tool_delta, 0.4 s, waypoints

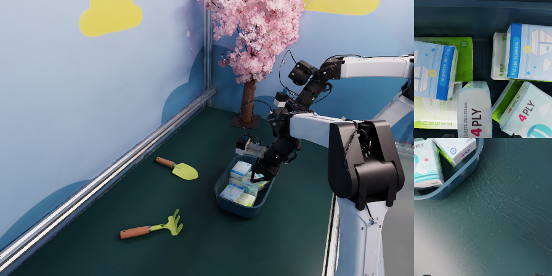R 293 483 818, -53 83 -18, -30 1 95, 70. L 159 556 617, -39 90 18, 43 0 90, 42. Camera 651, 0 56 83, 100 0 0

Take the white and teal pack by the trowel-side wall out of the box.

R500500500500500500499 L502496526501501501499
